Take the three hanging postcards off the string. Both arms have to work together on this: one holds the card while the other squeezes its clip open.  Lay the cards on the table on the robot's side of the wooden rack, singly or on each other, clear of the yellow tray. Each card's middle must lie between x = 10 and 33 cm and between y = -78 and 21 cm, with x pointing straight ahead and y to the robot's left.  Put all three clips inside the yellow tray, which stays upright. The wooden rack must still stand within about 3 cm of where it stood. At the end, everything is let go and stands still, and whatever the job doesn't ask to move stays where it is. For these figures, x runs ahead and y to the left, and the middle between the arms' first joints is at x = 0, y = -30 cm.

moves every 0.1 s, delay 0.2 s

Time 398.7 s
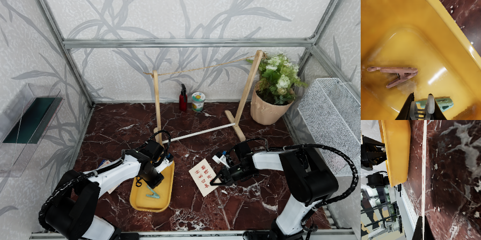C550 R534709336416549478548587512001 L475710340515598513568500427020

R498498498498500503500
R498497499
R499498500
hold
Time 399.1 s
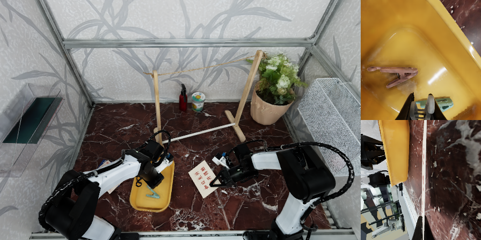C550 R533709335415546476545589509001 L475710340515598513569500427020

hold
hold
hold
R500500500500500500540 L500500501500500500514
R500500500500500500540 L500500501500500500514
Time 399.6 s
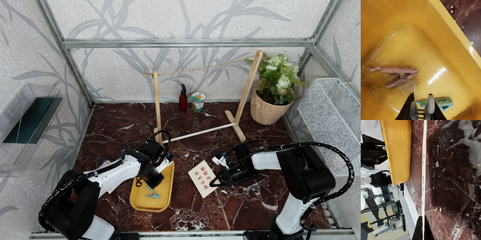C550 R533709335414546476545589509001 L475710340515598513569500427020

R500500500500500500524 L500500501500500500507
hold
hold
hold
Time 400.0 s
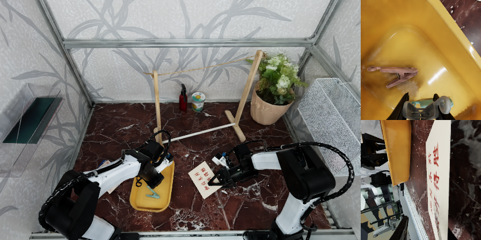C550 R533709335414546476545589509039 L475710340515598513569500427034

R501499500 L500499500500500500518
R501499500 L500499501500500500518
R506492502 L500487500500500500509
R510486503 L500475500
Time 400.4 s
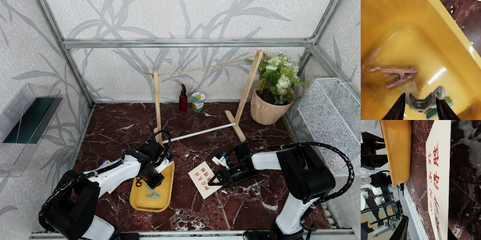C550 R533709335414546476545589509039 L475710340515598513569500427051

R514471504 L500456501
R515458505503499500500 L499441501
R513458507506499499521 L493441496501500500540
R512465507507500498521 L485448489499501501540
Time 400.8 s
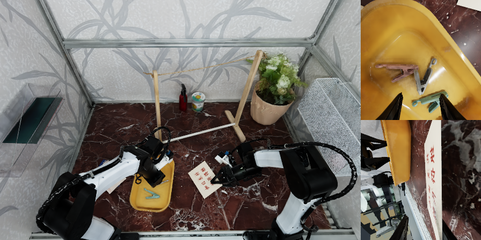C550 R537704337414546478545589507039 L476700342515598514569500427051

R510475506507501497511 L479457484497501502522
R512485511509503495500 L474461482496501503500
R513490517513504493500 L472461483497501502500
R514493522515505493500 L472463482497501501500
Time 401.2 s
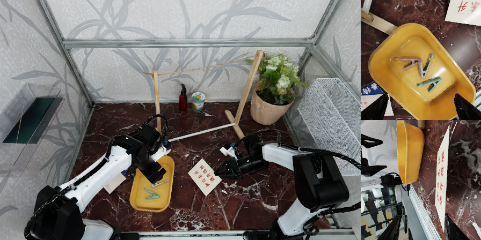C550 R540695340413546483545589511060 L472685341515598516569501427092

R516495530519507492500 L476468483
R519495536522509491500 L481473484498503500500
R521496541525511490500 L489483487498503499500
R522496543526512489500 L494490490498503499500
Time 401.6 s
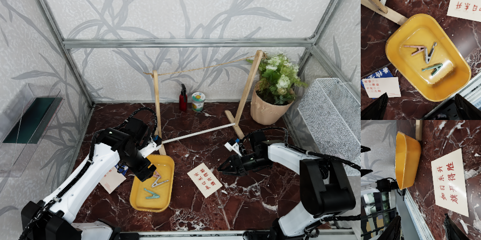C550 R544694347415552495550584519060 L465674338513598515570502428092

R523498544526512489500 L498494494
R524497546527513489500 L500495497
R524496546527513489500 L501494499
R524494546527513489500 L501495500
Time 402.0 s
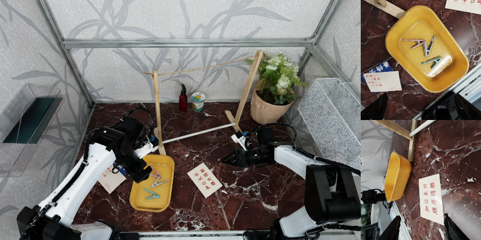C550 R551694358420557516559574531060 L463673336512598513568501427092

R524491547528513489500 L501495500
R524489548528513490500 L501497500
R525488549529514490500 L501498499
R526486551530515490500
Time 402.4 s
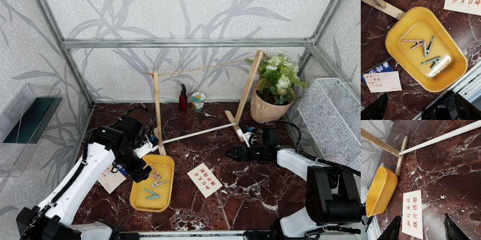C550 R557695368427558537568562538060 L463672336514598513568500427092

R527487552531515489500
R528488553530516489500
R528488552530516490500
R528486551529516490500
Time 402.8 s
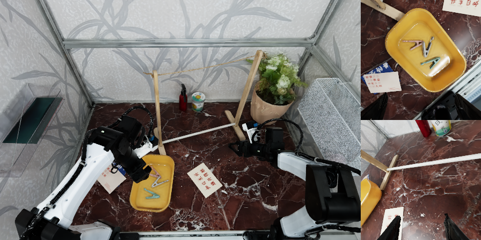C550 R563694380437552558577546544060 L463672335514598513568500426092

R528482549530515491500
R528479549530515491500
R528478547530515491500
R526478543529515491500
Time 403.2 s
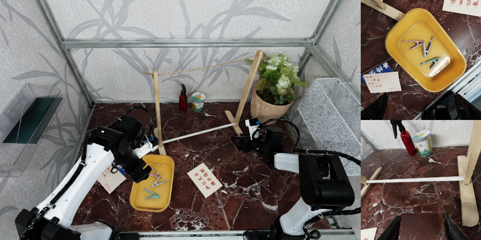C550 R569695392448542574585531543060 L463672335514598513568500426092

R523475538527513492500
R521471535526512492500
R519469532524511493500
R518470529522510494500
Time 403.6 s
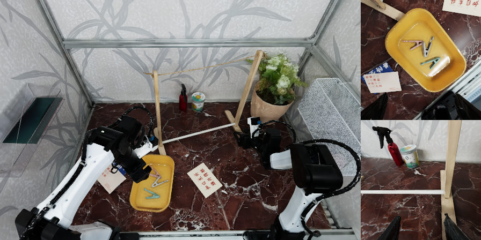C550 R573696400456532584590520539060 L463672335514598513568500426092

R516474525519509495500
R515476521517508495500
R514478519515508496500
R513479518514507496500
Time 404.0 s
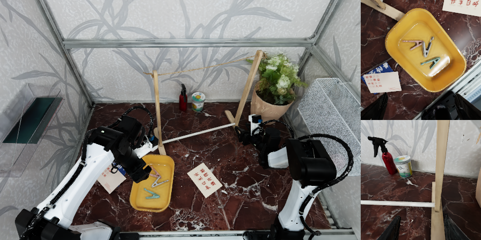C550 R576694405461523589592512537060 L463672335514598513568500426092

R514480517513508496500
R513482516513507496500
R512482513511507497500
R510483511510506498500
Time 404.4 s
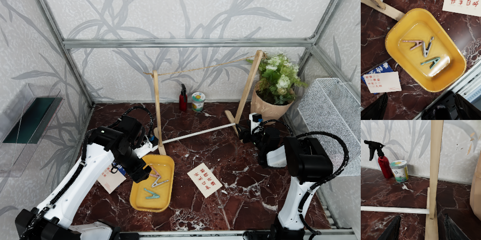C550 R577693408464518592593508535060 L463672335514598513568500426092

R509483509508505498500
R508484509508505498500
R508485509507505498500
R508485509507505498500
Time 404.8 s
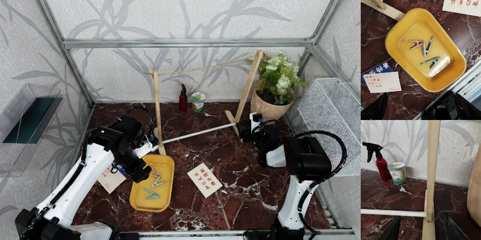C550 R578692409465516592594506535060 L463672335514598513568500426092

R507488507506504499500
R505493504504503499500
R503498501
hold
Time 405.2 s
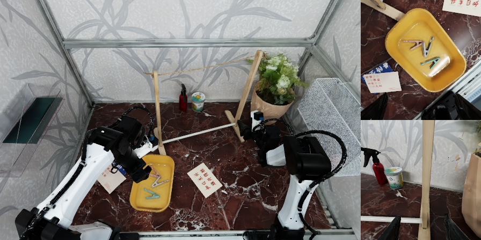C550 R580689411468511594595503532060 L463672335514598513568500426092

hold
hold
hold
hold
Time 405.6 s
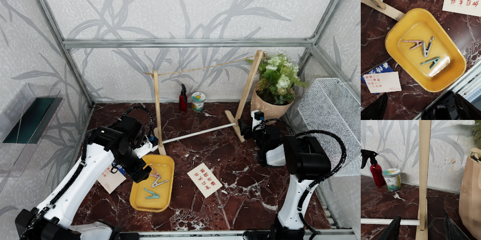C550 R580688411469510595595502531060 L463672335514598513568500426092

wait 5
R496501510499500500480
R493501521499500500480
R491500530499500500489
R491501532
R490503527
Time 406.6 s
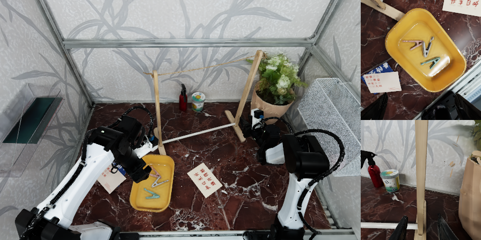C550 R580687416470509595595502530041 L463672335514598513568500426092

R491505523497501500500
R493506514497501501500
R495506509497501501500
R496505504497501501466
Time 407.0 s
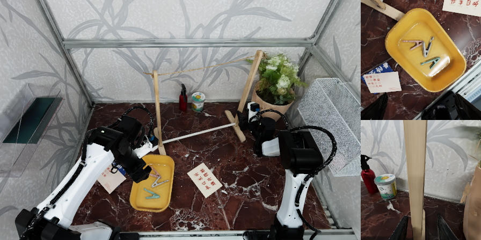C550 R578687424470508595595502530041 L463672335514598513568500426092

R497503503498500500466
R497502503499500500484
R497502502499499500494
R497501502499499500494
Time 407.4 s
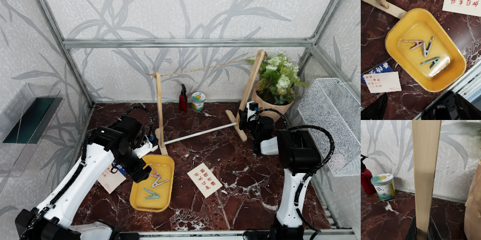C550 R578688425472510595596502528013 L463672335514598513568500426092

R497502501499499500494
R497501500
R497501500
R497501500
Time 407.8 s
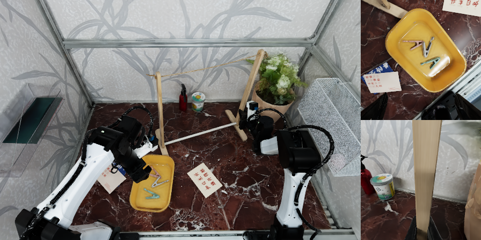C550 R578688425472510595596502528013 L463672335514598513568500426092

R497501500
R499501492499502500490
R501501484499505500490
R503502476499508500490
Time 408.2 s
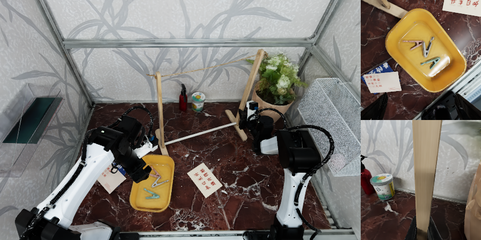C550 R578688425472510595596502528013 L463672335514598513568500426092

R504502471499510500490
R506502471499511500490
R507502471499511500490
R509502470498511500490
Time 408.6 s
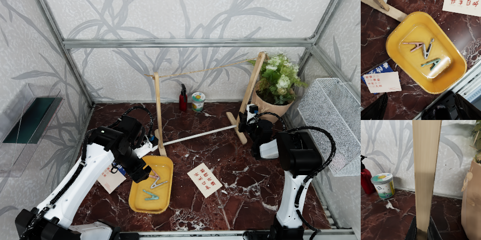C550 R578688419478509597598503522013 L463672335514598513568500426092

R509502470498511500490
R510502472498510500490
R510502474498510500490
R510502476498509500490
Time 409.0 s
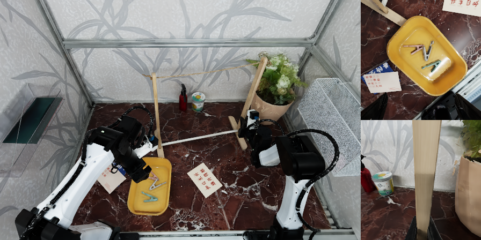C550 R578688411486509599599503514013 L463672335514598513568500426092

R509503477498508500490
R509502481498507500490
R509503484498507500490
R508503485498507500490
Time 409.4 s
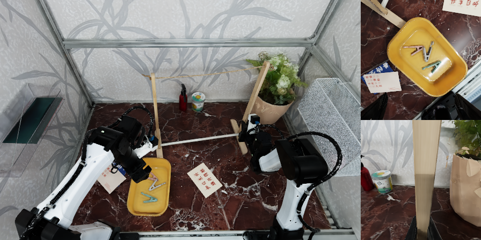C550 R579688405491509599600503509013 L463672335514598513568500426092

R508503485498507500490
R509503485498506500490
R509503486498506500490
R509503486498506500490
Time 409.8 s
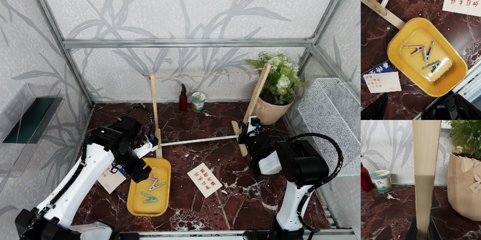C550 R579688403493509599600503506013 L463672335514598513568500426092

R509503488498505500490
R509503490498505500490
R508503492498504500490
R508503492498504500490
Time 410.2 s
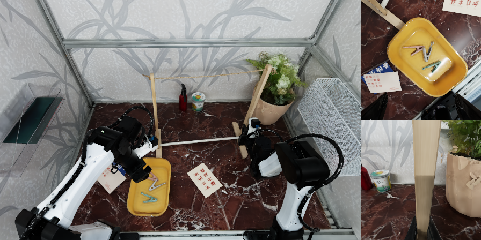C550 R579688401495509599600503505013 L463672335514598513568500426092

R508503492498504500490
R508503492498504500490
R507503494498504500490
R506503497498503500490
R505503499
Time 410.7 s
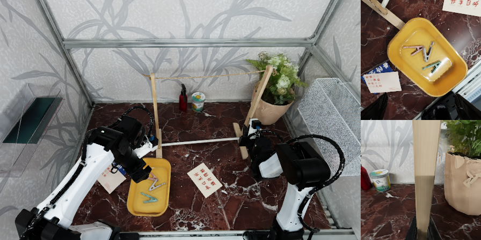C550 R580688399497509600600503503013 L463672335514598513568500426092

R504503500
R503503500
R502503500
R502503500
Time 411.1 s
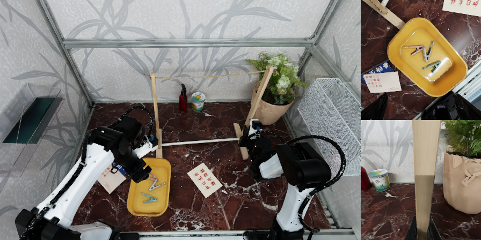C550 R580688399497509600600503503013 L463672335514598513568500426092

R501503500
R501503500
R501503500
R501503500
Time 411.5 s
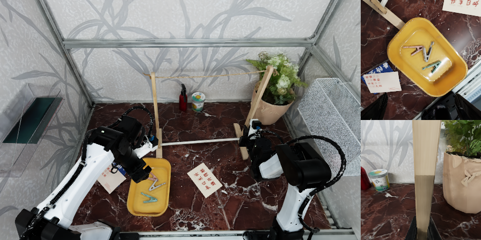C550 R580688399498510600600503502013 L463672335514598513568500426092

R501503500
R501503500
R501503500
R501503500
R501503500
R501503500 L506511508499499501460
R501503499499502499490 L513522515499497501460
R501502499 L514525517498497502460
R501502498499503500490 L518529521499497502466
R501502498500504500490 L520528524500496501476
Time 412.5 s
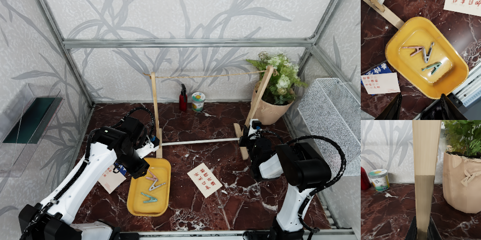C550 R580688399498510600600503501013 L465677337513599510569498428043

R501501498500504500490 L519528523500496501493
R501501498500504500490 L520530525500496502500
R502502497499504500490 L521531525500496502500
R502502497499503499490 L518526522500497501500
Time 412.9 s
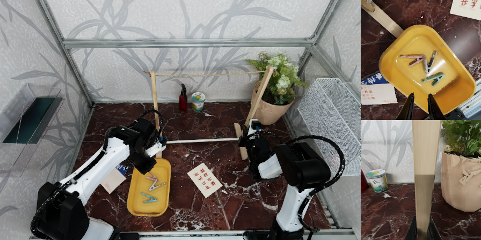C550 R580688399501510600600503498013 L470686343510599508571498430020

R502502497499503499490 L518528522500497501500
R501502497500504500490 L519529523500496502500
R501501497500503500490 L517524519500497502500
R501502497 L515525517
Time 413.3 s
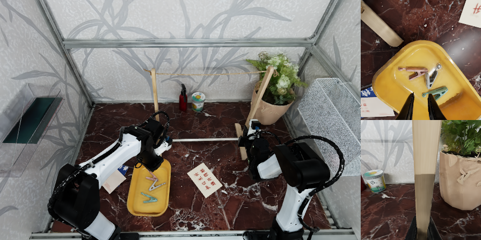C550 R580688398504510599600503495013 L475696349508599506573498432020

R500502497499502499490 L513524518503498500500
R500502498 L511526515503499499500
R499502498 L508530509
R499502499 L505524505
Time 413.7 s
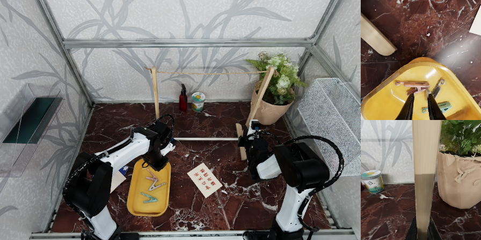C550 R581688398507510599600503493013 L478704353507600506575499434020

R499502499 L506517507
R499501499 L508510511
R499502499 L508507512
L509504514
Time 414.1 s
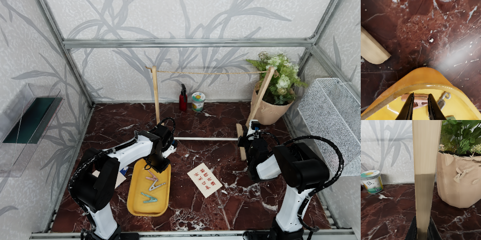C550 R581688398508510599600503492013 L479710354507600507575499434020

L510500517
L509498515
L507499512
L507500511
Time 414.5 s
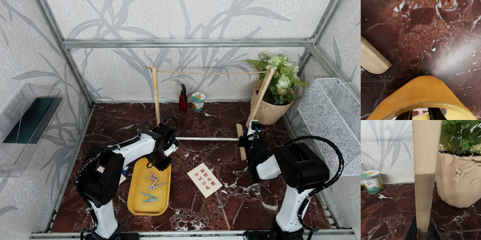C550 R581688398508510599600503492013 L481711358507600507575499434020

L507500512
L506501510
L505501508
L504501507
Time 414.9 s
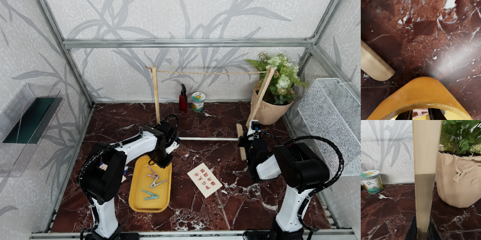C550 R581688398508510599600503492013 L482711361508599507575499434020

L504501506
L503500505
L503500504
L503500504
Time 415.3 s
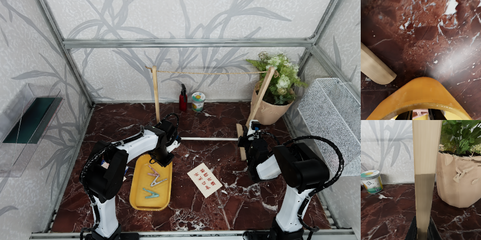C550 R581688398508510599600502492013 L483711361507599507575499434020

L502501504
L502501503
L502501503
hold
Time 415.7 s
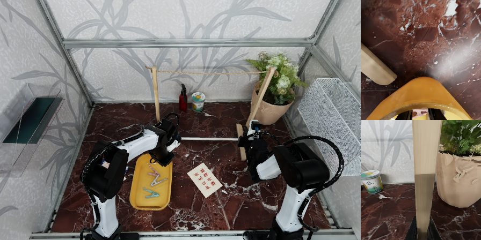C550 R581688398508510599600502492013 L483711362507599507575499434020

hold
hold
hold
hold
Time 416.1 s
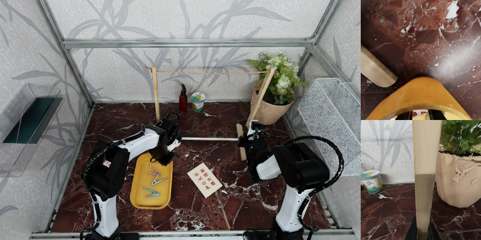C550 R581688398508510599600502492013 L483711363507600507575499434020

R499500500500499500540 L498493494
R499500500500499500540 L495485489
R499494501503499502540 L494473486
R497476505510500506540 L493461485
R497470498512500506536 L490453482
R496469491511500506517 L487450481
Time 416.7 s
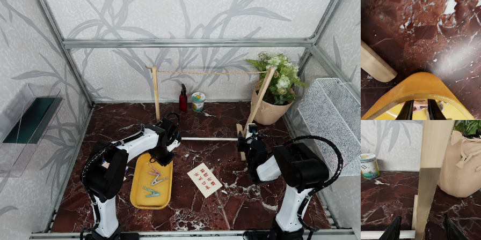C550 R581695395508520598600495492077 L482707360506600506575499434020

R498468488511500506500 L487457482
R497461483513500507500 L483460479499500500540
R496457480513500507500 L478463476498500501540
R496458478513501507500 L476464474498500501540
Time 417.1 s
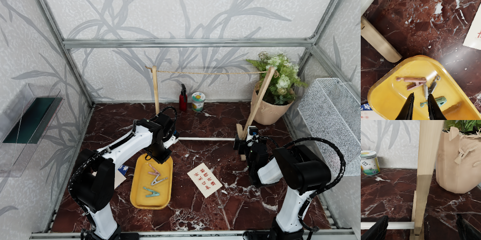C550 R581695391508521597600495493093 L480694357507599508575500434039

R496457478513501507500 L477466477499500500534
R497461480511502507500 L480471480500499500524
R498466482509502506500 L483477483500500500508
R499468486509502506500 L486480486
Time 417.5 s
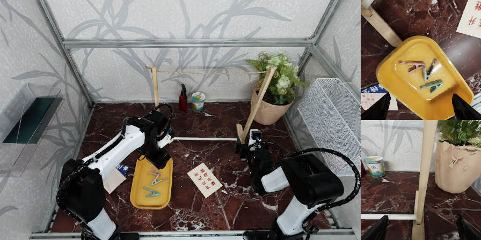C550 R580689382507518598600495493093 L475685351506600507575500433092

R499473488508501506500 L488482489
R499477491507501506500 L490485491
R499477493507501506500 L490486492
R499476494508501507500 L490486492
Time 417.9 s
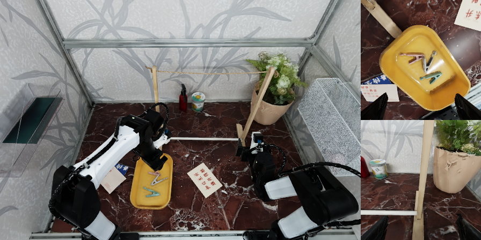C550 R580686378508517598600495493093 L473681348506600506574500433092

R499476493508501507500 L491486493
R499476493508501507500 L491485493
R498476494508501507500 L492486493
R499477497508501507500 L493488494
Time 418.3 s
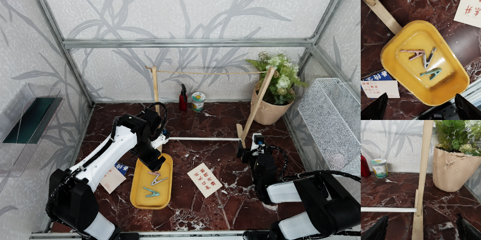C550 R580685375508517598600495493093 L471679346505600506574500433092

R499480499508501507500 L494491495
R499481500508501507500 L495492497
R499480501508501507500 L496493497
R499479501509501507500 L496493498
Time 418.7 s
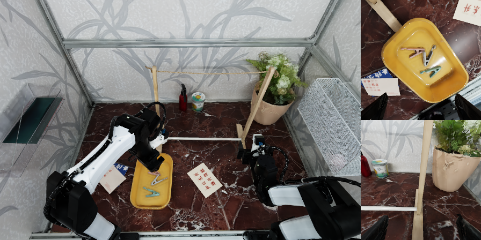C550 R580684374508518598600495493093 L470678345505600505574500433092

R499479501509501507500 L496493498
R499479501509500507500 L497494498
R499482501508500505500 L498496498
R499488501505500503500
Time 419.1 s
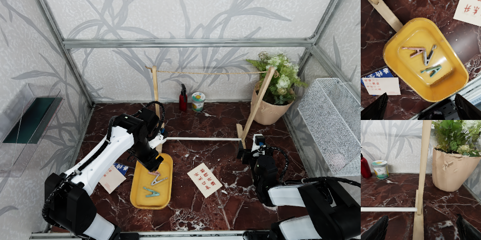C550 R579682374508515599600498492093 L469676345506600507575500433092

R499494501
R500498501
hold
hold
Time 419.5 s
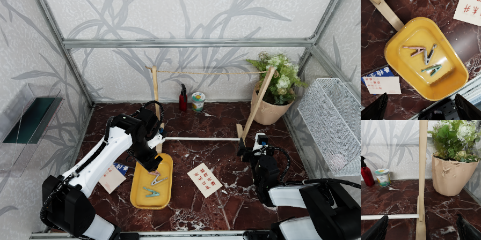C550 R579679374508511599600502492093 L469676345506600507574501433092

hold
hold
hold
hold
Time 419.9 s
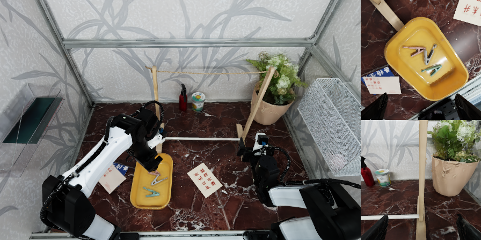C550 R579679374508511599600502492093 L469676345506600507574501433092

hold
hold
hold
hold
